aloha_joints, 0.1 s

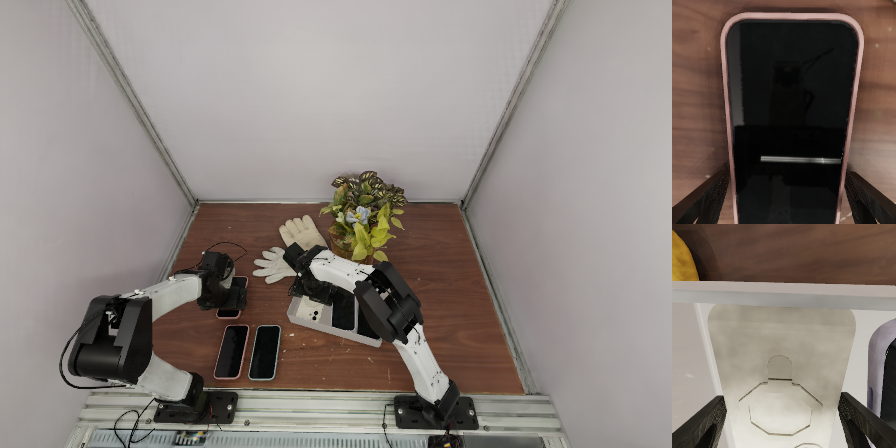R joints 46 127 97 -54 1 61, 307 21 23, 8 6 -100, -24 -97 -8, 81. L joints -4 90 44 -31 -2 -5, 286 294 18, 21 2 -98, 2 -100 -2, 87. Camera -111 -77 880, 65 3 -76, 2 -100 -2
[-0.068, 1.567, 0.764, -0.547, -0.030, -0.082, 0.92, 0.807, 2.218, 1.698, -0.950, 0.018, 1.072, 0.86]

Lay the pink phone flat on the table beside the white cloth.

[-0.068, 1.567, 0.764, -0.546, -0.030, -0.082, 0.92, 0.814, 2.241, 1.737, -1.007, 0.037, 1.077, 0.81]
